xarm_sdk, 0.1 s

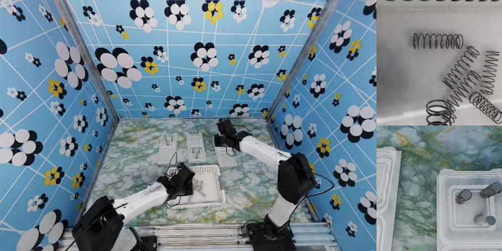R 442 -160 144, 61 0 -79, 0 -100 0, 25. L 211 54 74, 30 -32 -90, -11 -95 30, 15. Camera -74 84 878, 66 -7 -75, -10 -99 1
right.set_servo_cartesian([441.7, -160.1, 143.7, 179.8, -37.4, 0.3])
right.set_gripper_position(227)
left.set_servo_cartesian([210.9, 53.6, 74.4, 161.5, -18.4, -0.7])
left.set_gripper_position(140)

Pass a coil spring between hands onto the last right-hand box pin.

right.set_servo_cartesian([436.5, -153.7, 147.5, 180.6, -36.2, 3.3])
right.set_gripper_position(235)
left.set_servo_cartesian([212.9, 48.6, 114.9, 155.3, -23.7, 1.0])
left.set_gripper_position(0)
